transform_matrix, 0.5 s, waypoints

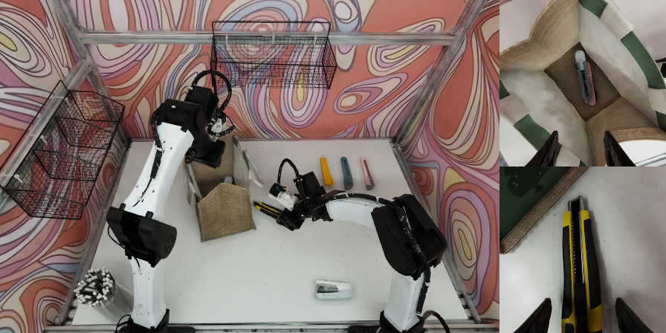R 371 -59 27, 31 45 -84, 83 -56 0, 63. L 405 167 273, 30 -11 -95, -37 -93 -1, 43. Camera -117 60 888, 63 0 -77, 0 -100 0
right matrix: 0.471 0.826 0.309 0.371 0.691 -0.563 0.453 -0.059 0.548 0.000 -0.836 0.027; gripper: 0.063
left matrix: 0.878 -0.374 0.298 0.405 -0.356 -0.927 -0.115 0.167 0.319 -0.005 -0.948 0.273; gripper: 0.043

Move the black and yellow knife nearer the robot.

right matrix: 0.480 0.826 0.296 0.369 0.692 -0.564 0.450 -0.059 0.539 -0.011 -0.842 0.015; gripper: 0.064
left matrix: 0.840 -0.389 0.378 0.418 -0.363 -0.921 -0.142 0.166 0.404 -0.018 -0.915 0.290; gripper: 0.044
